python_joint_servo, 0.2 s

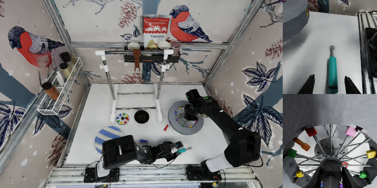R joints 14 90 76 -65 4 107, 318 -240 152, 22 -1 -98, -97 6 -22, 32. L joints -75 110 44 39 0 1, 127 -158 58, 24 -85 -47, -96 -26 -1, 47. Camera -93 87 894, 63 -2 -77, -1 -100 1
right.servo_j([0.251, 1.565, 1.333, -1.126, 0.072, 1.868])
right.gripper.move(0.032)
left.servo_j([-1.317, 1.926, 0.764, 0.688, -0.007, 0.013])
left.gripper.move(0.047)

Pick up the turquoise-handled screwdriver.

right.servo_j([0.204, 1.635, 1.362, -1.253, 0.024, 1.882])
right.gripper.move(0.000)
